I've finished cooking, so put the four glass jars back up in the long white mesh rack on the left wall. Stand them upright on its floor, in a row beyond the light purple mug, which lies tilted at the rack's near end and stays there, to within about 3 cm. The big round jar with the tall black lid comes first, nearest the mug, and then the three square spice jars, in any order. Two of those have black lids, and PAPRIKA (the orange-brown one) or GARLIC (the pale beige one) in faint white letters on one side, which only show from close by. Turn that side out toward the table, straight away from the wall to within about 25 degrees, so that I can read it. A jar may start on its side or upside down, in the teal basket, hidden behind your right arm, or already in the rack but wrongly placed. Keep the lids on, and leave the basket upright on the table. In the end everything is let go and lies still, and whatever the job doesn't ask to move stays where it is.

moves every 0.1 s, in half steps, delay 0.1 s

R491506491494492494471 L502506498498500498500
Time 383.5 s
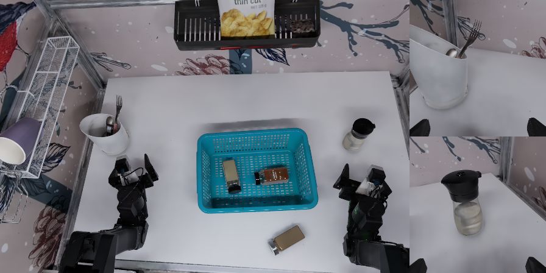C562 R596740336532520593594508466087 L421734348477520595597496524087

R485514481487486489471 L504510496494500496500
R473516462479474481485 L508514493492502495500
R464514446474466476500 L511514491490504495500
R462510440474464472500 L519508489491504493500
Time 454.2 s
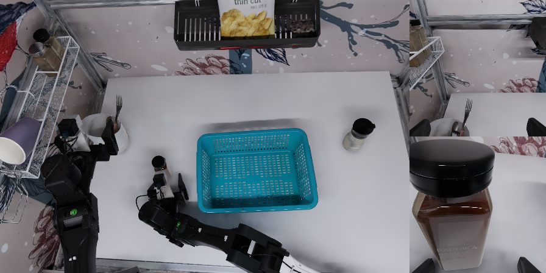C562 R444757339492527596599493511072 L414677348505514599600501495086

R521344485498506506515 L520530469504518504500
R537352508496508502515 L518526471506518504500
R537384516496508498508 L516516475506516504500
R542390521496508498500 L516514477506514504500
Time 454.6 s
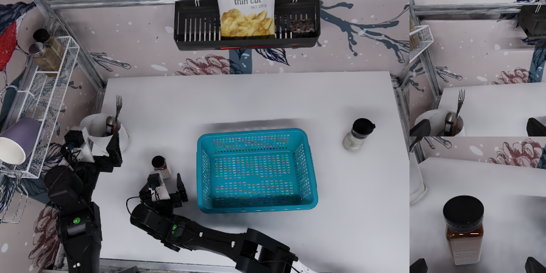C562 R445741336492529595599494510086 L416684345512515598599501488086

R550384529496510502500 L515512479506514504500
R556370530496512504500 L514518477506512504500
R562354528497512510500 L512520477504512504500
R566352524497510514500 L514522477504514504500
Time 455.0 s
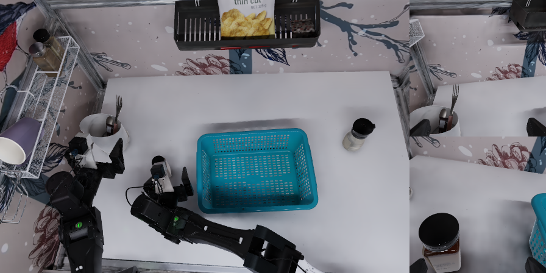C562 R451735339498532595599490506086 L418687343517515597599502483086

R571360519497510512500 L512520477504514504500
R579378515497508512500 L514522477504514504500
R587400510497508508500 L515524479504514504500
R591416508494508506500 L515522479506514504500
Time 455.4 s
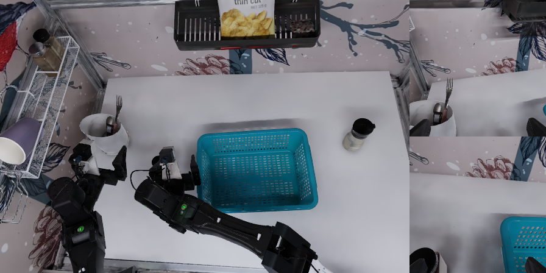C562 R463719343502534594600494500086 L419693340523517596597502477086

R593422506497508508500 L515522479504514504500
R595426506497508510500 L515522479504514506500
R594430504497508510500 L515520479506514506500
R594432502499506510500 L515524479504514504500
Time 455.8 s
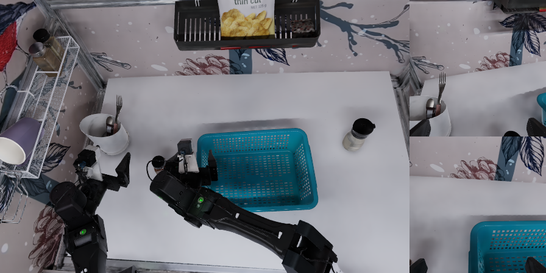C562 R476713344507537593600494495086 L421698338528518594596503471086

R596440500499506508500 L515526479504514504500
R596448498499506508500 L515524481504514504500
R594450500501504510500 L513526481504514504500
R594454500501504510500 L513528481504514504500
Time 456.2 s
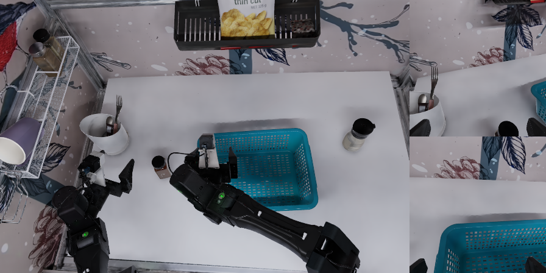C562 R491711345511539591599494491086 L422703336533519592594503466086

R594456500501504510500 L511528483502512504500
R590458500503504510500 L513532485502514502500
R590462500503502510500 L513532485502514502500
R588468498503502510500 L511534485500514502500
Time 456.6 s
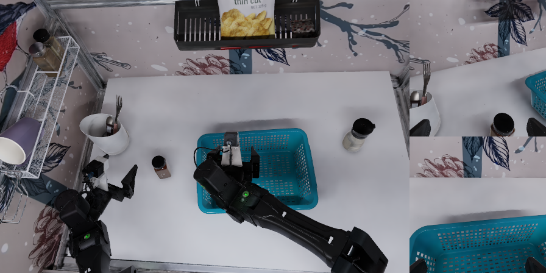C562 R506711344514542590599494487086 L424708334538520590592503461086

R588470500503500510500 L513534485500516504500
R588472500503500510500 L513532485502516504500
R586474500505500508500 L515534485500516502500
R584474502505500508500 L515534485500516502500
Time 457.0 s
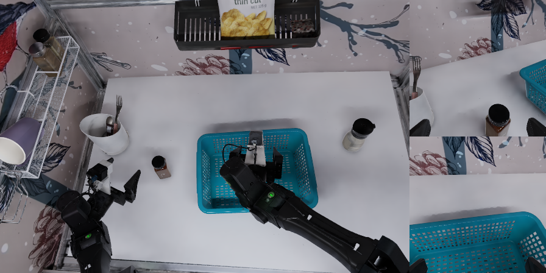C562 R520713345516544589599495484086 L425713333542521588590503456086

R582478504505498508500 L515532485502516502500
R580480505505498508500 L515532485502516502500
R580482505507498508500 L515532485500516502500
R578482505507498508500 L515530487500518502500
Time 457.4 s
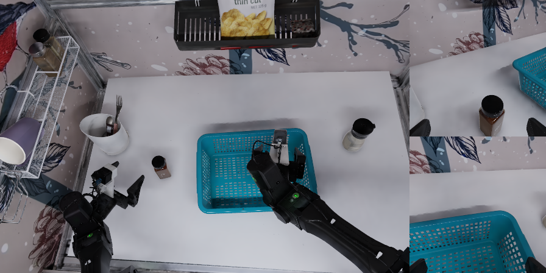C562 R534715345519545587598495481086 L427719332548523585587503450086

R577482507507496508500 L513530487500516502500
R577484507507498508500 L515532485500516502500
R575486507509498507500 L515530483500516500500
R575488507508498505500 L515528485498516500500
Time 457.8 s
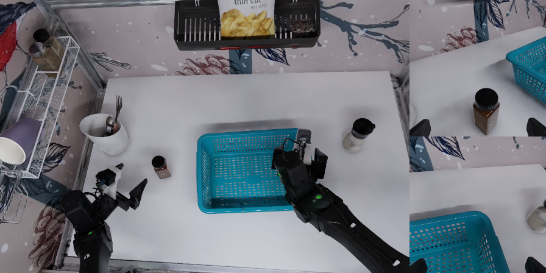C562 R551719346522547586597496478086 L428724331554525580582503444086

R552482504508496505500 L511522487498514500500
R551480507508498505500 L513520487498514500500
R557482508510498505500 L513520487498514498500
R573490509508502503500 L513522487498514498500
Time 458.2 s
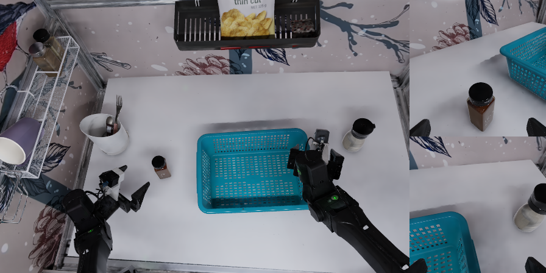C562 R562722347523548584597497475086 L430727330558526577579503439086

R561486506508502503500 L511516489498512498500
R553482512510498503500 L511514489498512498500
R557480516512494503500 L511514491498512496500
R569486519512496503500 L511514491498514496500
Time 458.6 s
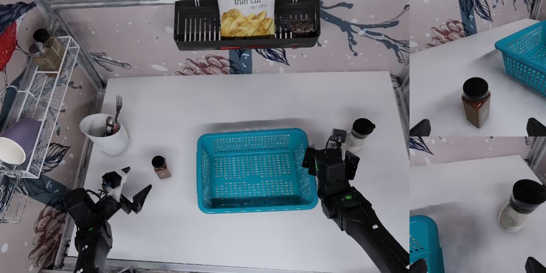C562 R572725348527550583596497471086 L431730330561527574577503436086

R572488521512496503500 L512508493498512496500
R558486522512494501500 L510502495500510498500
R546490523510492501500 L508496495500510498500
R536494522508492499500 L508498495500508496500
